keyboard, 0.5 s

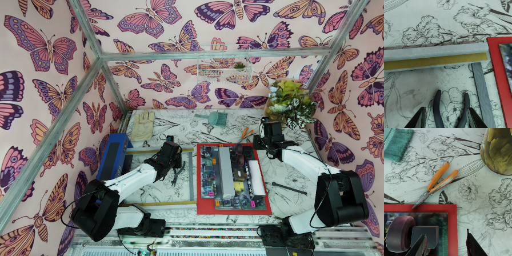R 309 758 535, -1 72 69, 100 2 -1, 45. L -114 797 469, 13 74 66, 99 -9 -9, 44. Camera 885, -3 77 63, 100 4 0

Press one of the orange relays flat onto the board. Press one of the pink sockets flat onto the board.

R> a53 r2 w11 k11 q3 j2 x31 L> d49 r6 s42 k13 q1 l1 x30
